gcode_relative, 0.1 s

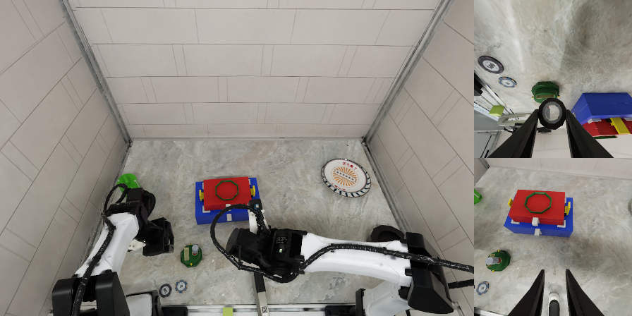R 202 7 172, 70 12 -71, 18 -98 0, 29. L 197 273 90, 8 -33 -94, 99 12 5, 40. Camera -122 66 886, 65 -1 -76, -1 -100 1

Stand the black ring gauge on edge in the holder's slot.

T1 G91 G1 X0.0 Y0.0 Z0.0 A0.0 B0.0 C0.0 S28.1
T2 G91 G1 X-0.6 Y-7.0 Z0.2 A-2.6 B-0.1 C0.3 S33.4
